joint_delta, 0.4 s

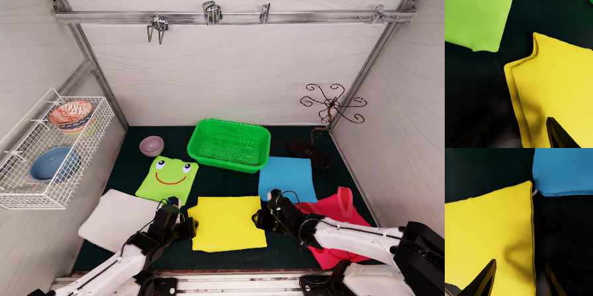R joints 44 78 26 -2 0 52, 219 -94 30, 42 40 -82, -3 -89 -45, 62. L joints -27 55 11 -9 5 -35, 203 186 28, 50 -36 -79, 0 -91 41, 64. Camera -58 60 793, 64 -1 -77, -1 -100 0

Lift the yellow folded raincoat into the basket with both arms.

R500542484565514501500 L504541486568498507499
